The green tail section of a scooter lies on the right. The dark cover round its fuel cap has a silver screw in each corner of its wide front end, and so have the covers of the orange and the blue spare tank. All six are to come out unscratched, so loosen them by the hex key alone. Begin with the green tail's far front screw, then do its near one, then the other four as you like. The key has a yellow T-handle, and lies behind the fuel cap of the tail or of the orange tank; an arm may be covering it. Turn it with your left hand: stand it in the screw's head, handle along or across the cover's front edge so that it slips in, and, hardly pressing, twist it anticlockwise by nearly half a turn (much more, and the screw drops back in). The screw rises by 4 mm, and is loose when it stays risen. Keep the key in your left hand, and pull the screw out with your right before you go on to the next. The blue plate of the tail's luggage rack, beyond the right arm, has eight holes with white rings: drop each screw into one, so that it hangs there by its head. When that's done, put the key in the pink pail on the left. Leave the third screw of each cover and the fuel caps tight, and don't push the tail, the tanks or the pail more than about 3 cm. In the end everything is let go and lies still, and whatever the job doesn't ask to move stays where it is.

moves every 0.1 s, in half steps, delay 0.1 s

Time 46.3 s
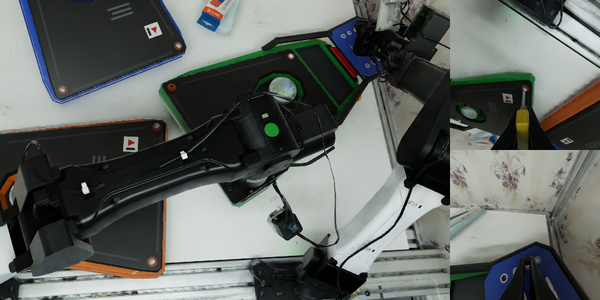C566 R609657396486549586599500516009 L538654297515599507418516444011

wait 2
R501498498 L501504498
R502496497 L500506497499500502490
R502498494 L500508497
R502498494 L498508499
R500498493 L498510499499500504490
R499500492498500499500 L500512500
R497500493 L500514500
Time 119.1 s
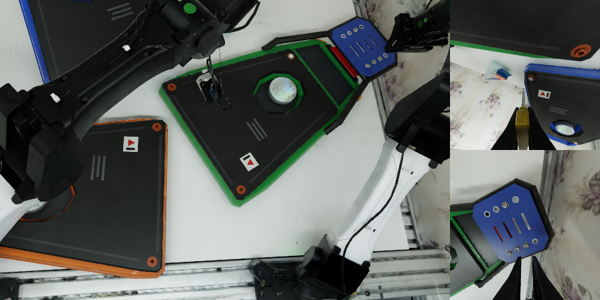C566 R622652376496598520599501515018 L510651368495580560411524461011

L496508502499500502490
L496506505499500502490
L494512505
L494514505498500503490
L492516504
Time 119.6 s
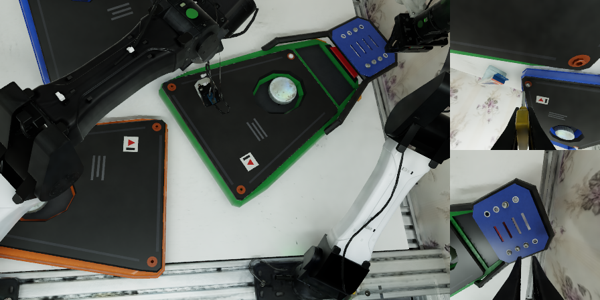C566 R622652376496598520599501515018 L510654368494580559411522461011

L492514504498498503490
L492512504
L491508506498498503490
L490504503
L490500503
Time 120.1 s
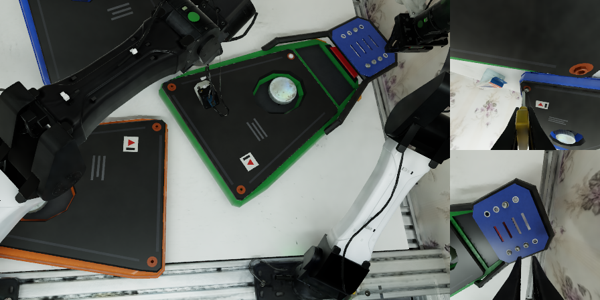C566 R622652376496598520599501515018 L510657368493581558411521460011

L489500502
L489500502
L489500502
L489500502
L489500502
L489500502
L489500502
L492500501
L496498499
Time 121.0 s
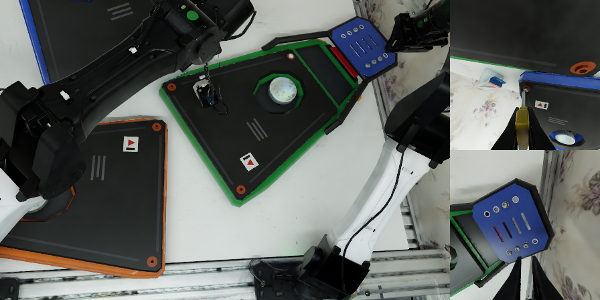C566 R622652376496598520599501515018 L509657368492581558411520460011

L498496499
L501496498
L502496501
L503496500
L502496501
L503496500
L503496500
L503496500
L503496500
L503496500
L503496500
L503496500
L502496501
L502496501
L503496500
L502496501
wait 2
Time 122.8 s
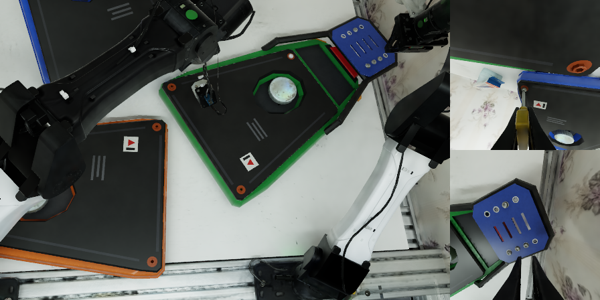C566 R622652376496598520599501515018 L509657368491581558411519459011

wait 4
L500504500
L500504500
L500506500499500502490
L498508499
L498510499
L498518499496500502490
L498522499
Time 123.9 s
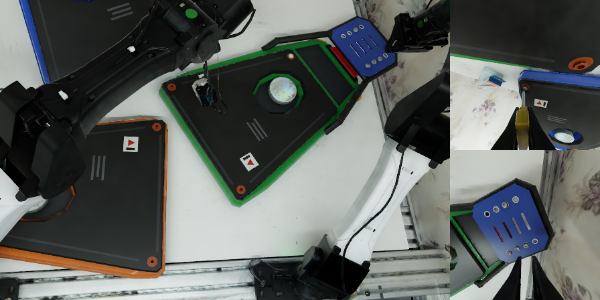C566 R622652376496598520599501515018 L509656368492581558411520459011

L500520497
L498520499
L498520499
L498520499
L500520497
L500520497
L500518497
L500516500
L502512501
L502510501
L500508500
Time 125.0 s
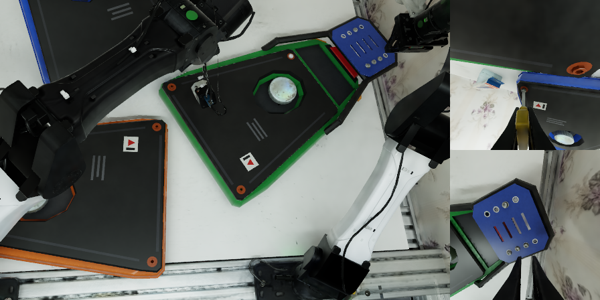C566 R622652376496598520599501515018 L509658368491581558411519459011

L500506497
L500506497
L500506497
L500504497
hold
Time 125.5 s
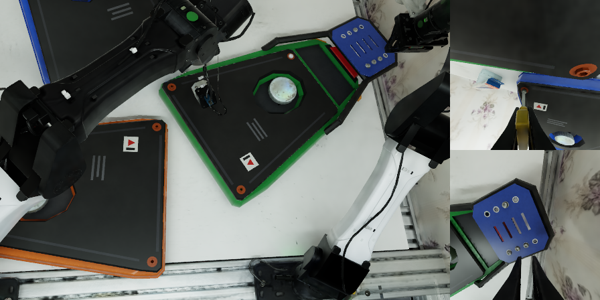C566 R622652376496598520599501515018 L509658369491581558411519459011

L500502497
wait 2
L500502500
L500502500500484490490
L498504499500470480490
L504500505506442455490
L507498507510418435490
L502500501510394421490
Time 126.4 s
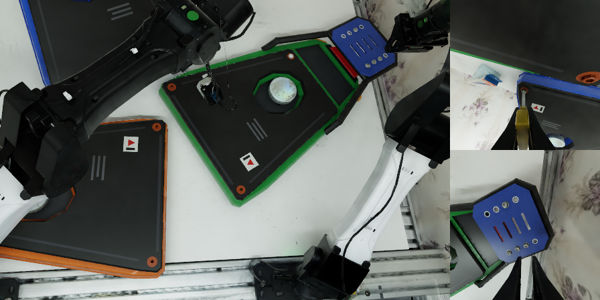C566 R622652376496598520599501515018 L509658369491581557424531443011

L495504494510380414490
L495504494511370407490
L496502495510366404490
L500500497511364402490
L498500496511362399490
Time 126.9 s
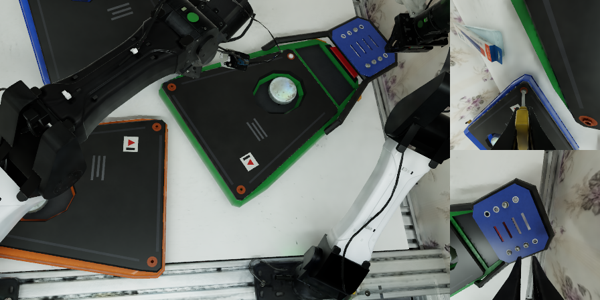C566 R622652376496598520599501515018 L508659368491582557495557418011

R504494518508500499500 L501498498511362399490
R510490534517500497500 L500500497511362399490
R495486548524498498500 L503500500511370402490
R477484555527496500500 L505500506513376406490
R434484546528492505510 L502498501511402427490
